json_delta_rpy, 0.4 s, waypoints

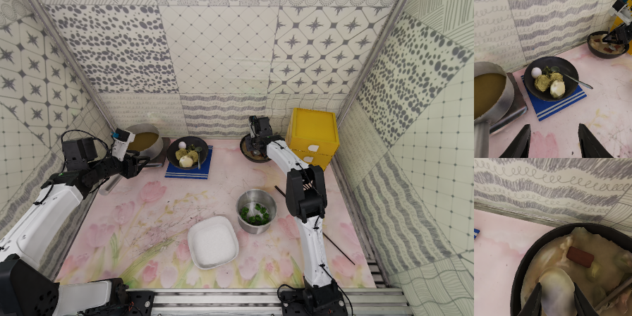R 620 -137 106, 70 19 -69, 26 -97 -1, 29. L 405 275 252, 75 -45 -48, -51 -86 2, 50. Camera -46 -58 800, 63 -1 -78, 0 -100 1

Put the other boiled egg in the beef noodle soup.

{"right": {"position": {"x": 7.7, "y": 0.5, "z": 10.9}, "rotation": {"roll": 0.2, "pitch": -2.1, "yaw": 0.0}, "grip": 0.28}}
